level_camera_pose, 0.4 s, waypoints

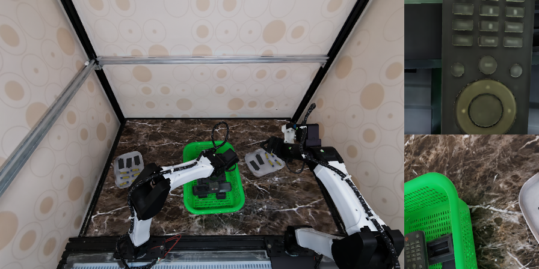R 291 628 458, -39 69 61, 84 54 -7, 75. L 52 786 406, -2 94 34, 99 -3 14, 60. Camera 881, 1 76 65, 100 -1 0
R573657364461569561584554493075 L513696351498594534599497514060

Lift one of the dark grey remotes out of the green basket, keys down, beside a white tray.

L514701352497595532599499512061
